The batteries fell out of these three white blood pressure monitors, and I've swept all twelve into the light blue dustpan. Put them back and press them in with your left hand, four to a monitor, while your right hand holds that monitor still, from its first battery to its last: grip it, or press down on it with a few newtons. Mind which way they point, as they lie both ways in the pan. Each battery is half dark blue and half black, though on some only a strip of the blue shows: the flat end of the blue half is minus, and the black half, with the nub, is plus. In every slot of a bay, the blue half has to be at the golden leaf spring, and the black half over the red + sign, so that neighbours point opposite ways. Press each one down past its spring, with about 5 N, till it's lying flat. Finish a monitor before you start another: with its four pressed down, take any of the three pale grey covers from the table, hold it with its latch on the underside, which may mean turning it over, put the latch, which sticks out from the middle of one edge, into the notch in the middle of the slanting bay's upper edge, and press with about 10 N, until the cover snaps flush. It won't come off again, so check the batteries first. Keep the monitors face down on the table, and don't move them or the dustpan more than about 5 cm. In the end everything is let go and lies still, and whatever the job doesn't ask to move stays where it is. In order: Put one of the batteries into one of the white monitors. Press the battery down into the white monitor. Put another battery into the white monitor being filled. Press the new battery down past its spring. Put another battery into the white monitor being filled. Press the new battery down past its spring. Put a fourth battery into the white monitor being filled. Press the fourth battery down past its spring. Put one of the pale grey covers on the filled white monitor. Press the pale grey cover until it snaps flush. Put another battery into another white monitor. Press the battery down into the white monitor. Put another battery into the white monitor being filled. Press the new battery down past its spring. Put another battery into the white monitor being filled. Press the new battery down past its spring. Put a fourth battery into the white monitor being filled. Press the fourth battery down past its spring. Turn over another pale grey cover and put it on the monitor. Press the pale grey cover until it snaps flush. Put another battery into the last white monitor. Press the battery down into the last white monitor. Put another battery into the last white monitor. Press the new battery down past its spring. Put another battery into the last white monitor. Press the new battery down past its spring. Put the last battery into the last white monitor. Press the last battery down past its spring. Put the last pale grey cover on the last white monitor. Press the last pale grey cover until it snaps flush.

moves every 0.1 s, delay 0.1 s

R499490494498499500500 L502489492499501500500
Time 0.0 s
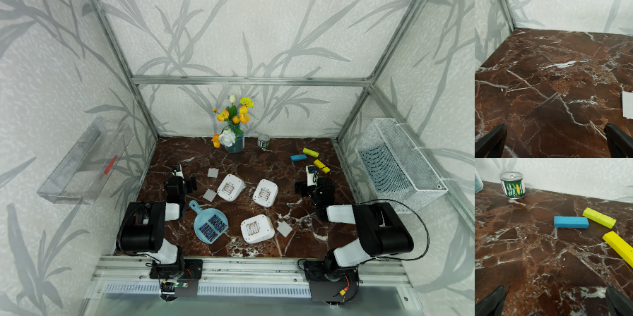C552 R583703380492543590599492513097 L431703381483544588598501518097

R497481489497497500500 L504479485
R485475488487488498460 L517474471489509503460
R473476490477479497460 L528479460478516506460
R461489492466471496460 L540499452463525509460
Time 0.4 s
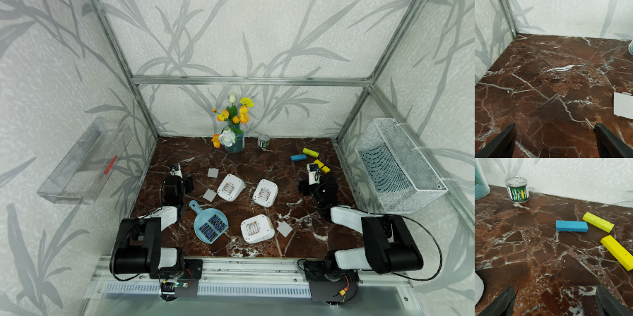C552 R581695379488545589598492517068 L433695376485545588599502516068

R455507485457465496460 L546515448453531512460
R450524477450462497460 L548532440446534514467
R448531470447460500471 L547538432444536516487
R446527466447460505487 L545537429445537517500
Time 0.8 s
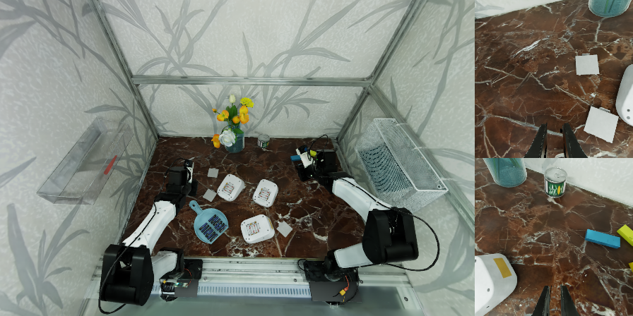C552 R571686385470565570590496543013 L446690368501567574599511489017

R446520463448461510500 L542532428447537517500
R446516461450464514500 L539529431452535517500
R447513458452467516500 L535527434455532516500
R455514455460476514500 L523526448467523512500
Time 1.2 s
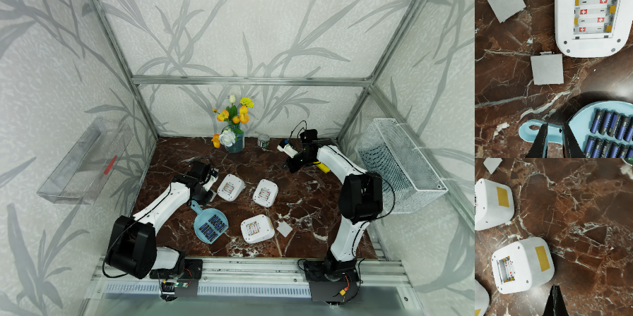C552 R553693387448584516566528570000 L464701350506597525581509442015

R463513455469483512500 L512524462478514508500
R478505459478490508500 L503516475488507505500
R487497473486495506500 L501511484492504503500
R494494484491497504500 L499508487494502502500
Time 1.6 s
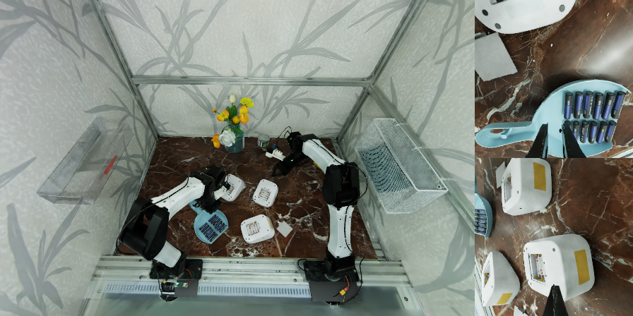C552 R543698379441579486551550570000 L470708341501600504571502429015

R496495487493498504500 L498506489495502502500
R497497488493498503500 L498504490495501502500
R497499488493499503500 L498503491496501501500
R498500490494499502500 L498503491496501501500
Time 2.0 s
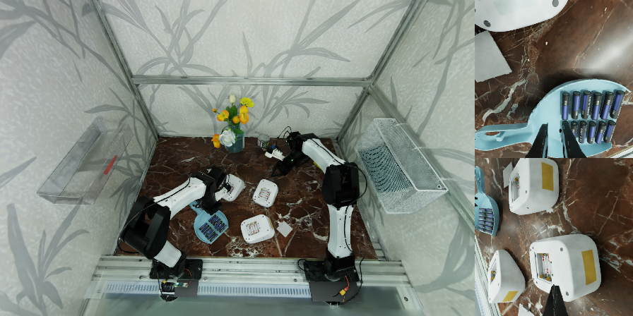C552 R542697378439578484549553569000 L470709341500600502570502429015

R499500492496499501500 L498503491496501501500
R499500495 L498503491496501501500
R500500498 L498502493497501501500
L498502495
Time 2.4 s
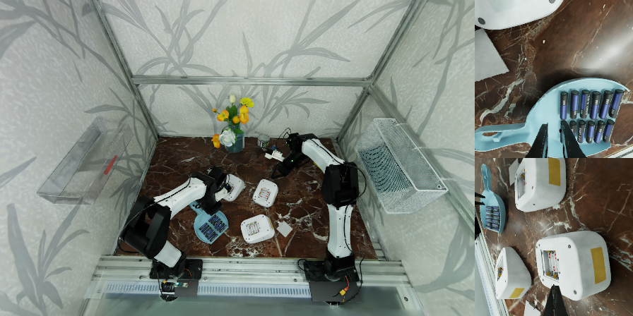C552 R542697376438576480548557567000 L470709340500600501570501429015

L499501497
hold
hold
hold
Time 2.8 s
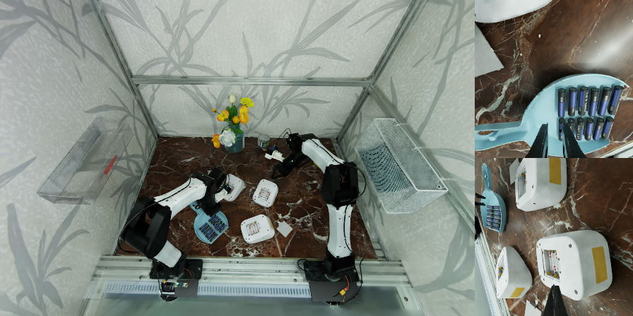C552 R542697376438576479547557567000 L470709339499600499570500428015

hold
R499510498500500501500 L500507498
R498519495 L499515496
R498528493 L499519494
R498529493502500502500 L501518498
R497521499504500503500 L503513503503499499500
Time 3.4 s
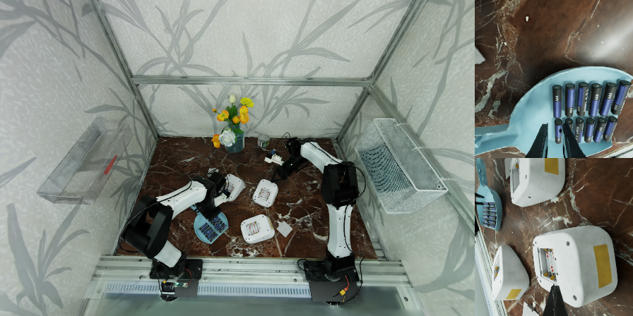C552 R542702374438575477547558566000 L469713335498600496569499428015

R497515502504500502500 L504509505503499498500
R497508506505500502500 L504504506503498498500
R497509503504500502500 L503501506503498499500
R498512500 L503500505503498499500
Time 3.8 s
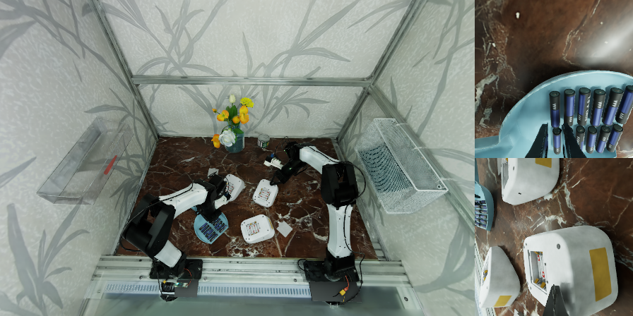C552 R541708373438575479547558567000 L469717335498600497569499427015

R499513499 L502500505
R500512501 L502500504
R502511501 L501500503
R503511501502500497500 L500500502
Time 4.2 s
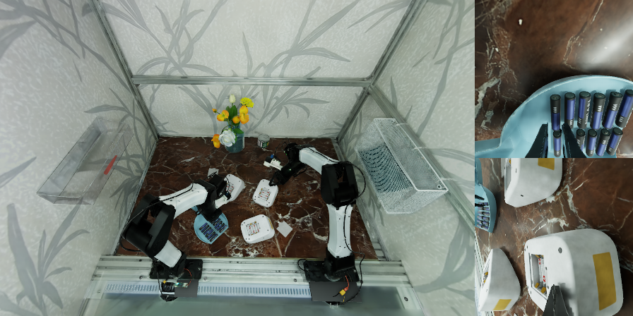C552 R540709373435573479545559567000 L469717335499600498569499427015

R503511501502500497500
R503511501502500497500
R503511501502500497500
R504511502502500496500
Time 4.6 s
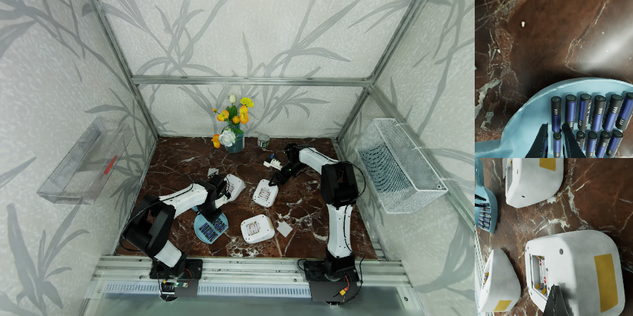C552 R540709373434572479544560567000 L470717336499600499570500428015

R505510502502500496500
R505510502501500495500
R505509502501500495500
R505509502501500495500
R505509502501500495500
R505509502501500495500
R505509502501500495500
R505509502501500495500
R505509502501500495500
R505509502501500495500
R505509502501500495500 L500500502
R505509502501500495500 L499501503
R505509502501500495500 L499502503
R505509502501500495500 L500503503
R505509502501500495500 L500504502
R505509502501500495500 L500505501
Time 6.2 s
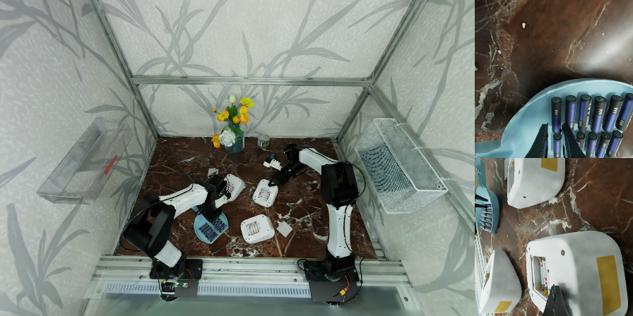C552 R539709372433571479543561567000 L470717336499600499570500429015

R505509502501500495500 L499507501
R505509502501500495500 L499508501
R505509502501500495500 L499511501
R505509502501500495500 L500512501
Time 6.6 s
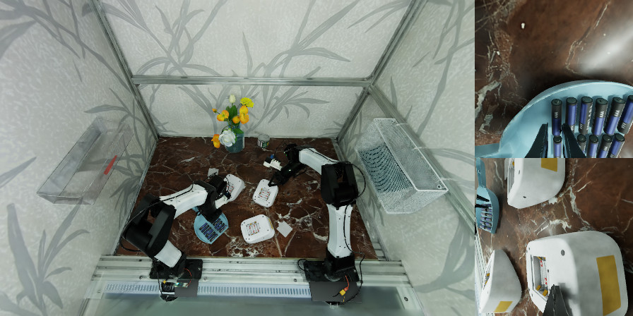C552 R539709372433571479543561567000 L470718336500600500570500429015

R505509502501500495500 L500511501
R505509502501500495500 L500508502
R505509502501500495500 L500506502
R505509502501500495500 L499505501
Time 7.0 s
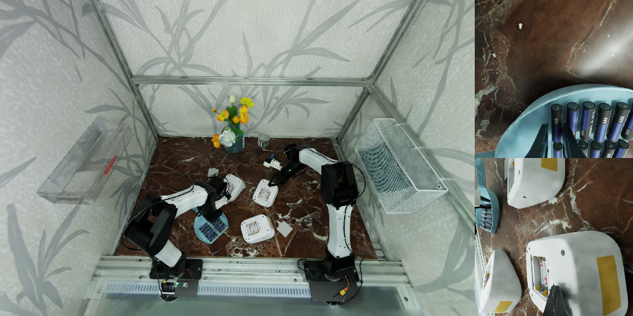C552 R539709372433571479543561567000 L470720336500600500570500429015

R505509502501500495500 L499505500
R505509502501500495500 L499505500
R505509502501500495500 L499504500
R505509502501500495500 L499503500
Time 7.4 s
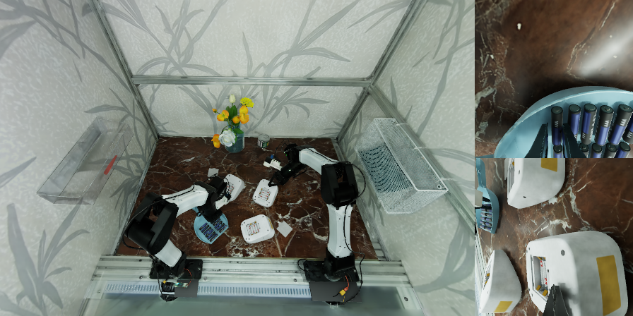C552 R539709372433571479543561567000 L470721336499600499570500428015

R505509502501500495500
R505509502501500495500
R505509502501500495500
R505509502501500495500
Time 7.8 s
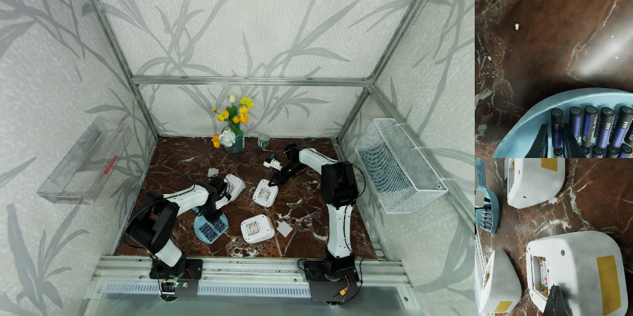C552 R539709372433571479543561567000 L470721336499600499569500428015

R505509502501500495500
R505509502501500495500 L499500500499500500485
R505509502501500495500 L499500500499500500485
R505509502501500495500 L500500500500500500491
R505509502501500495500 L500500500500500500491
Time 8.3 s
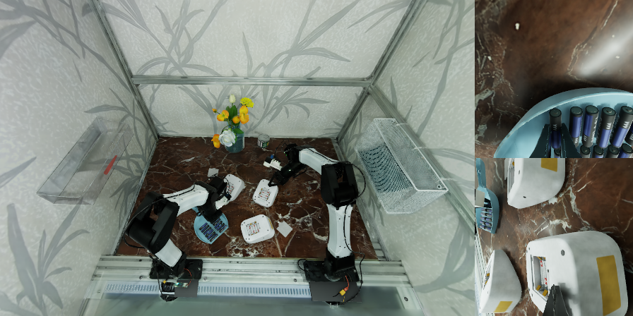C552 R539709372433571479543561567000 L470721336500600499569499428010

R505509502501500495500 L500500500500500500491
R505512502501500495500 L500488500
R505514502501500495500 L500477500
R505514502501500495500 L503457502501498500491
R505514502501500495500 L506440505502496499491
R505514502501500495500 L521441509505482497507
R505514502501500495500 L533452509505469497500
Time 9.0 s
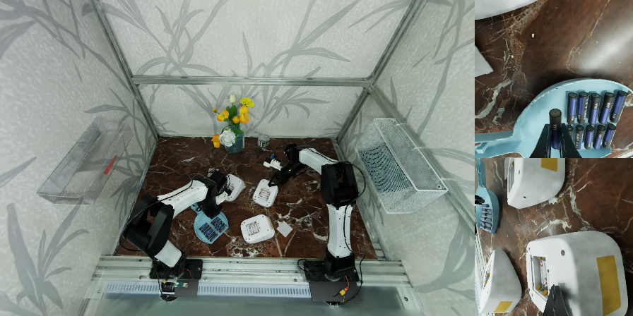C552 R539709372433571479543561566000 L471710339500600500571500430010

R505514502501500495500 L543471508504457496500
R505514502501500495500 L549484511504449496500
R505514502501500495500 L550492516505443494500
R505514502501500495500 L552493520507441493500
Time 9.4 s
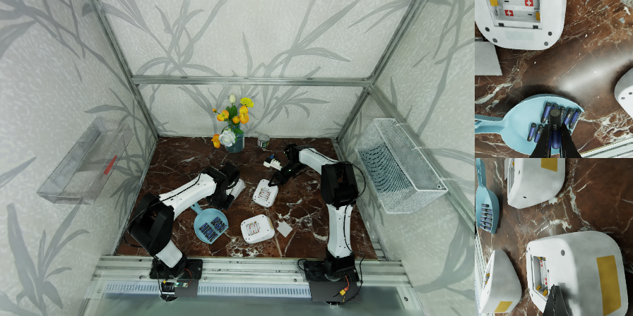C552 R539709372433571479543561566000 L483702342503600504588499453010

R505514502501500495500 L554492524508440490500
R505514502501500495500 L556492527509440488500
R505514502501500495500 L556493527508440485500
R505514502502500495500 L556494527508440484500
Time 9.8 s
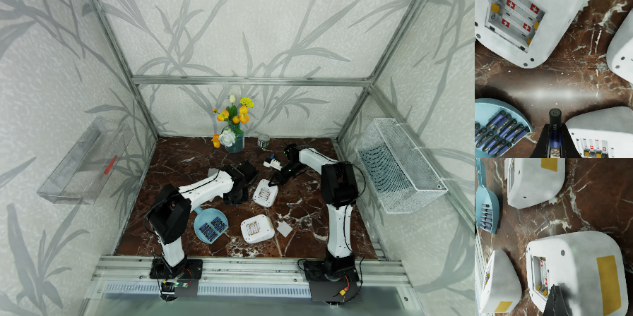C552 R539709372433571479543561566000 L501702348505599511599494510010

R505514502502500495500 L556495526507441482500
R505514502501500495500 L557495526506441481500
R506514502501500495500 L555499525505445481500
R506514502501500495500 L554503524504448481500
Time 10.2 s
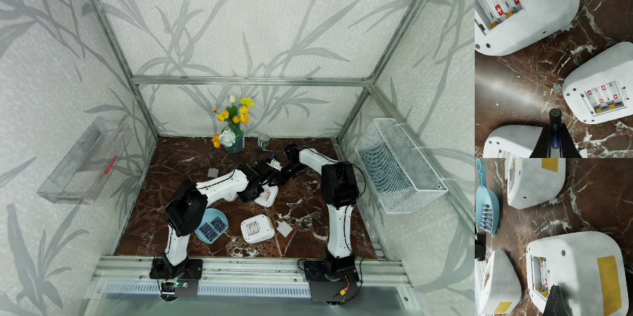C552 R539709372433571479543561567000 L515703354510598518582482554010

R506514502501500495500 L542508518504461485500
R506513502501500495500 L531510512504473489500
R506513502501500495500 L520506508504483493500
R506514502501500495500 L516501507504489495500
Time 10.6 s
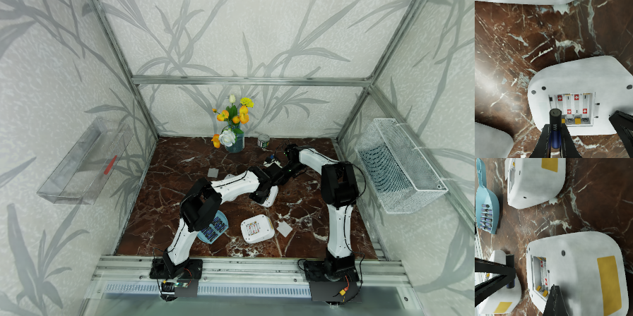C552 R539709372433571479543561567000 L528709359513596524550472582010

R506513502501500495500 L513497506504493496500
R506513502501500495500 L511494504504496497500
R506514502501500495500 L510493503504497498500
R506514502501500495500 L509493502503498498500
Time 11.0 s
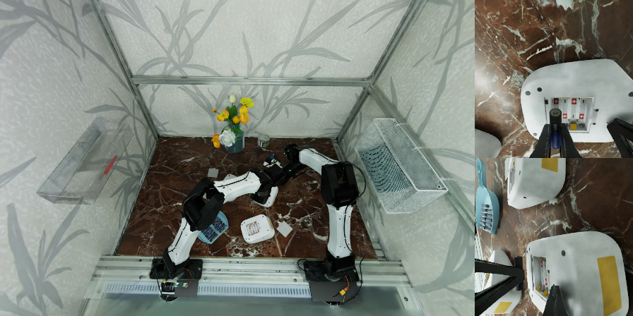C552 R539709372433571479543561567000 L530710360514596526544471585010

R506514502501500495500 L509493502503498498500
R506513502501500495500 L508494501503499499500
R506513502501500495500 L506495501
R506514502501500495500 L504497501
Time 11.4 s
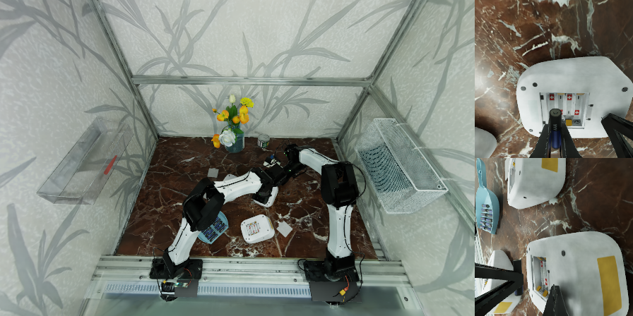C552 R539709372433571479543561567000 L531709360514595528543469585010

R506513502501500495500
R506513502501500495500
R506513502501500495500
R506513502501500495500
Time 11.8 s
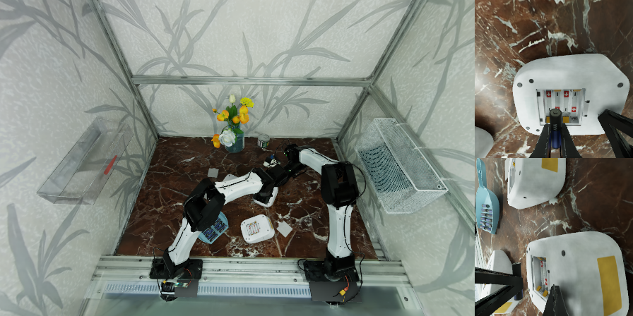C552 R539709372433571479543561567000 L532709360514595529542468585010

R506513502501500495500
R506514502501500495500 L499505501501500499500
R506514502501500495500 L498511502502499498500
R506513502501500495500 L498512501
R506513502501500495500 L496510499
R506514502501500495500 L498504500
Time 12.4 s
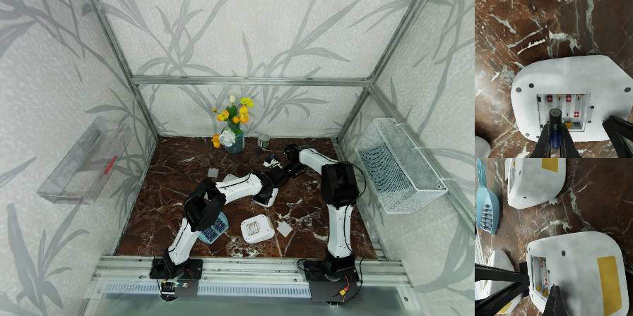C552 R539709372433571479543561567000 L532711360515594530542466584010

R506514502501500495500 L498504500
R506514502501500495500 L497506498
R506513502501500495500 L496508498
R506513502501500495500 L495509497
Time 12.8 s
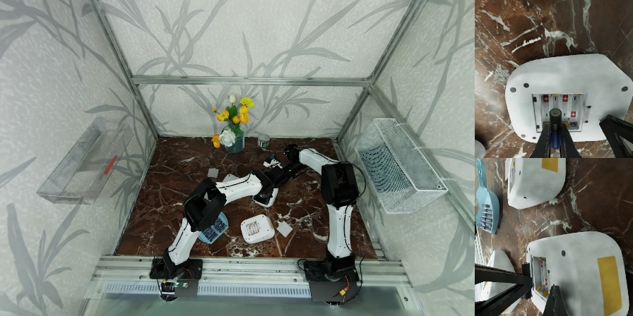C552 R539709372433571479543561567000 L533711361517593531541465584010

R506513502501500495500 L495510497
R506514502501500495500 L495509497
R506513502501500495500 L495507497
R506513502501500495500 L495507497
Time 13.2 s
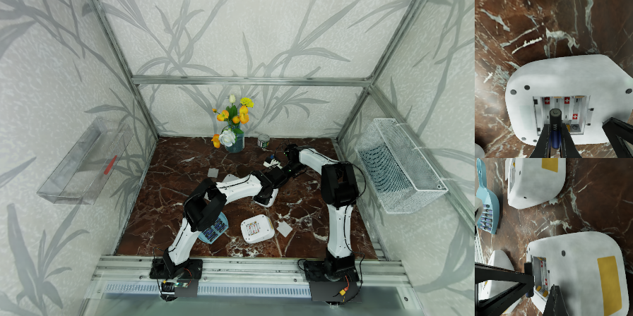C552 R539709372433571479543561567000 L533712361517593531541464584010

R506513502501500495500 L495507497
R506513502501500495500 L496505498
R506513502501500495500 L498502499
R506514502501500495500
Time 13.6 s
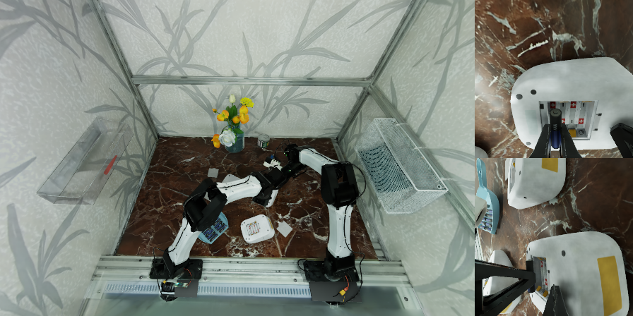C552 R539709372433571479543561567000 L532714360516594531541465584010

R506514502501500495500
R506513502501500495500
R506514502501500495500
R506513502501500495500
R506513502501500495500
R506514502501500495500
R506513502501500495500 L500499500500500500514
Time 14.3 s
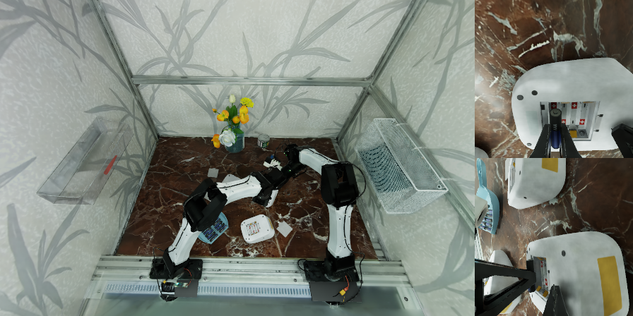C552 R539709372433571479543561567000 L532714360516594531541466584010

R506513502501500495500 L500499500500500500505
R506513502501500495500
R506513502501500495500
R506514502501500495500
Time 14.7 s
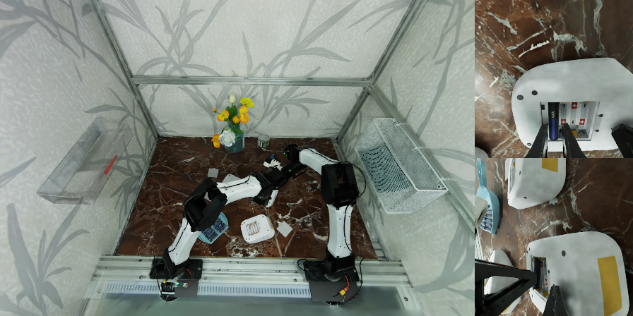C552 R539709372433571479543561567000 L532714360516594531541466584015

R506513502501500495500
R506513502501500495500
R506513502501500495500
R506514502501500495500
R506513502501500495500 L500500500500500500485
R506513502501500495500 L500500500500500500485
R506514502501500495500
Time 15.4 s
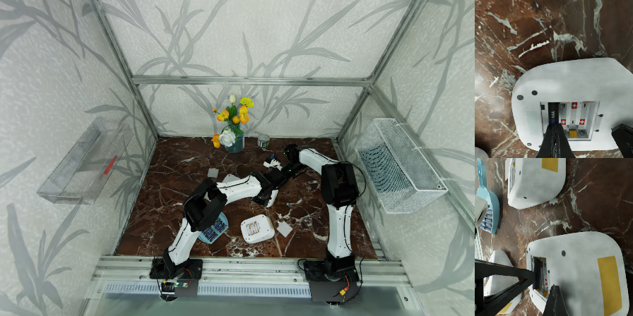C552 R539709372433571479543561567000 L532714360516594531541466584002

R506513502501500495500
R506514502501500494500
R506513502501500495500
R506513502501500495500 L500502500
R506513502501500495500 L499505500499500501500
R506513502501500495500 L499509500
R506513502501500495500 L498513501498500502500
R506514502501500494500 L498513501498500502500
R506513502501500495500 L499511501
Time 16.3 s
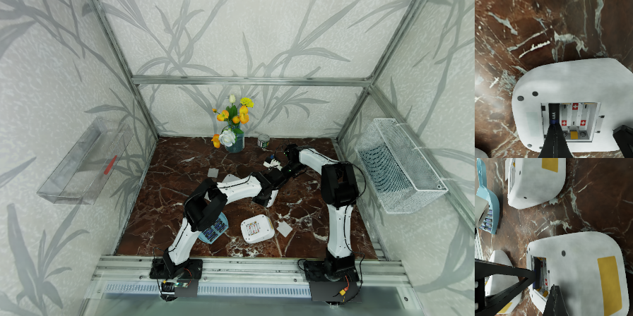C552 R539709372433571479543561567000 L532714360516594531541466584000

R506513502501500495500 L498511500
R506513502501500495500 L498511500
R506513502501500494500 L499511501
R506513502501500495500 L499511500
R506513502501500495500 L499511500
R506513502501500495500 L498510500
R506513502501500494500 L498508500
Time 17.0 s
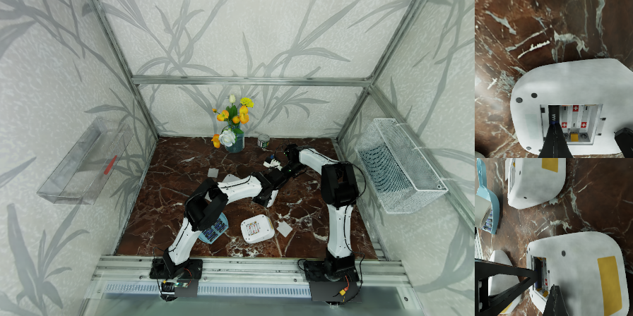C552 R539709372433571479543561567000 L532715360515594530542466584000

R506513502501500495500 L498506500
R506513502501500495500 L498506500
R506513502501500495500 L498506500
R506513502501500494500 L498506499
R506513502501500495500 L498506499
R506513502501500495500 L498506499
R506513502501500495500 L498506500
R506513502501500495500 L498506499
R506513502501500495500 L498506499
R506514502501500494500 L498506499
R506513502501500495500 L496494496499500501514
R506513502501500495500 L494482493499500501505
R506513502501500495500 L487465484498505503512
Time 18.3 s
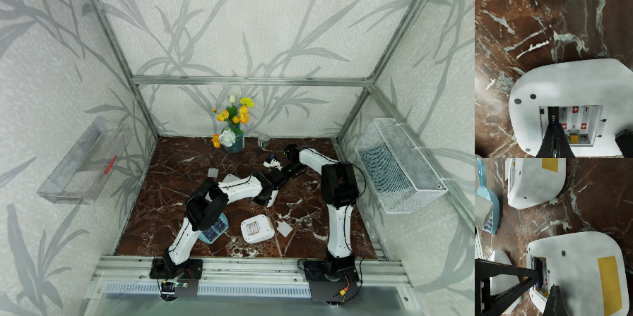C552 R539709372433571479543561567000 L532715361515594531542466584005

R506513502501500495500 L482448476498511505508
R506513502501500495500 L470448467498527509508
R506513502501500494500 L464450462499541511500
R506513502501500494500 L460462461499551513500
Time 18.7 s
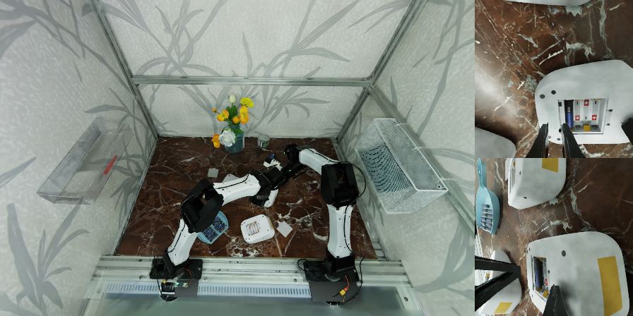C552 R539709372433571479543561567000 L527711357510596526550472582015

R506513502501500494500 L459474460498556514500
R506513502501500494500 L459481462497559514500
R506513502501500494500 L459482463497560512500
R506513502501500494500 L460481465496560510500
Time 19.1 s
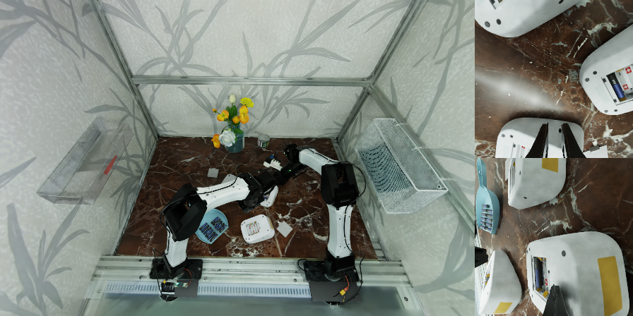C552 R539709372433571479543561567000 L513706344505598517589488543015

R506513502501499494500 L460482465496561508500
R506513502501499495500 L460485465495561506500
R506513502501500495500 L459488464495562505500
R506513502501500494500 L460492465494561503500
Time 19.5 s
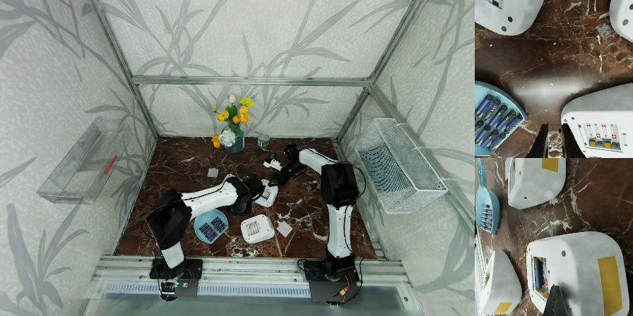C552 R539709372433571479543561567000 L502706335501600509600499496015

R506513502501499494500 L462495466493561502500
R506513502501499495500 L469507475495550500500
R506513502501500494500 L477517483496539499500
R506513502501499494500 L489520492499525497500
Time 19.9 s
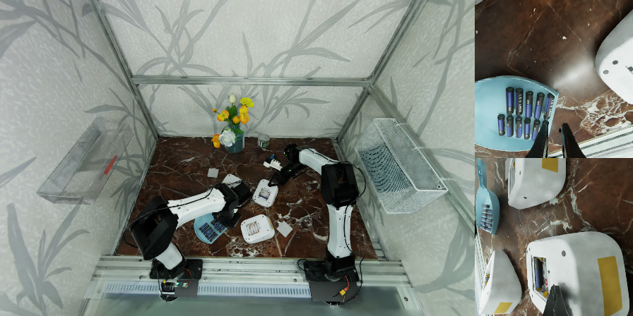C552 R539709372433571479543561567000 L486710324495600498580503441015

R506513502501500494500 L500517501502515494500
R506513502501500495500 L507510506503509492500
R506513502501499495500 L507506506503505493500
R506513502501499494500 L507500505503503494500
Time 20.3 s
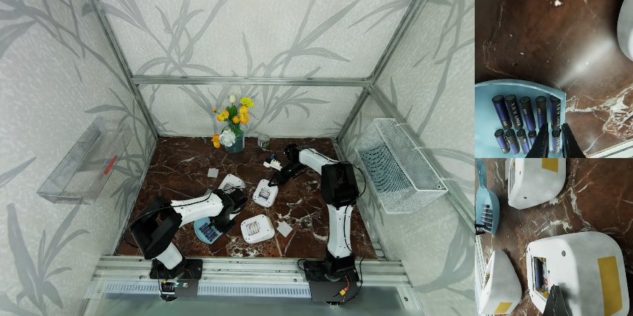C552 R539709372433571479543561567000 L483717323493600497570503429015

R506513502501499494500 L507496503502502494500
R506513502501500495500 L505495501502502495500
R506513502501500495500 L504494500501502496500
R506513502501499494500 L503494499501501496500
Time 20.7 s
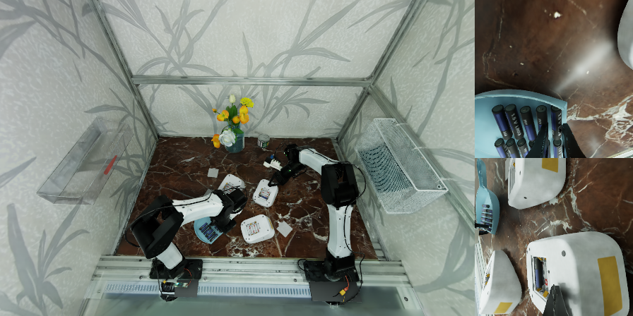C552 R539709372433571479543561567000 L484718324495600499570502428015

R506513502501499494500 L504493499501501496500
R506513502501500495500 L503494500501501496500
R506513502501500495500 L503493500501501497500
R506513502501499494500 L503494501
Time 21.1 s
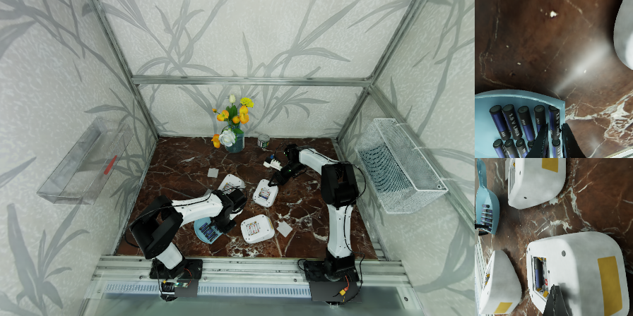C552 R539709372433571479543561567000 L484718324497600498569501428015

R506513502501499494500 L501497501
R506513502501499494500 L501498500
R506513502501500495500
R506513502501500495500
R506513502501499494500 L500503500500498500500
R506513502501499494500 L500508500500497499500
R506513502501500495500 L500511500
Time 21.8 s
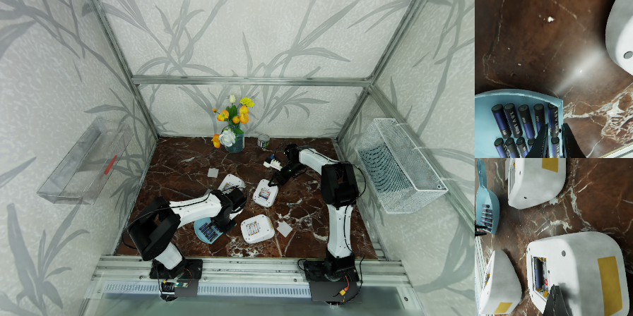C552 R539709372433571479543561567000 L484717324498600499569500427015

R506513502501500495500 L499513499
R506513502501500494500 L500510500
R506513502501499494500 L500508501
R506513502501499495500 L499507500
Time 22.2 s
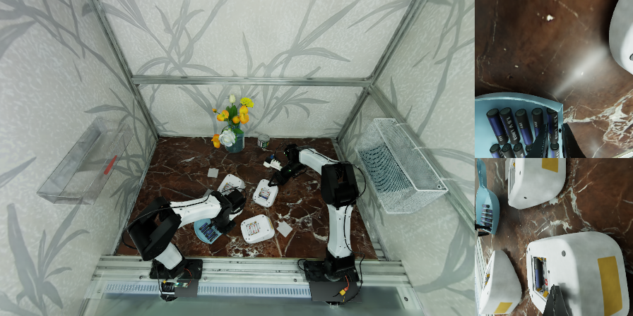C552 R539709372433571479543561567000 L484719324500600499569500427015

R506513502501500494500 L499507499
R506513502501500494500 L498507499
R506513502501500494500 L498507499499498502500
R506513502501499495500 L498506498
